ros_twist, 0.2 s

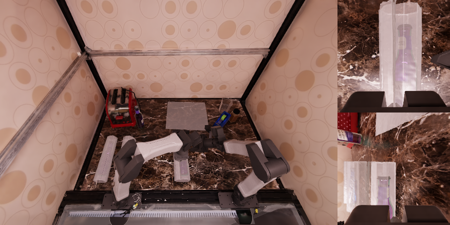R 264 -87 41, 27 78 -56, 3 -59 -81, 0. L 186 -5 75, 25 2 -97, 1 -100 -2, 3. Camera -125 62 876, 64 -1 -77, -1 -100 0

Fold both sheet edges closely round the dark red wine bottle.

right_twist: {linear: {x: -0.001, y: 0.040, z: 0.013}, angular: {x: 0.00, y: -0.02, z: -0.01}}
right_gripper: {position: 0.000}
left_twist: {linear: {x: 0.000, y: 0.000, z: 0.000}, angular: {x: 0.00, y: 0.00, z: 0.00}}
left_gripper: {position: 0.000}
